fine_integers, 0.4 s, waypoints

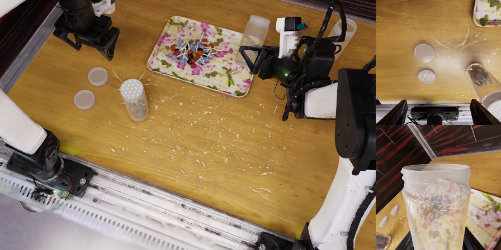R 432 -55 103, 46 86 -21, 68 -50 -55, 55. L 263 283 155, -4 0 -100, -2 -100 0, 76. Camera -97 -81 735, 40 15 -91, 34 -94 0
43175,-5543,10266,-18565,-4627,-10306,5477,26313,28295,15511,-31403,266,587,7588

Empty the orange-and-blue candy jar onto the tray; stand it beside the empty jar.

45047,-12374,10679,-17934,-5891,-13033,1396,25036,25133,16994,-31314,3031,23,7696
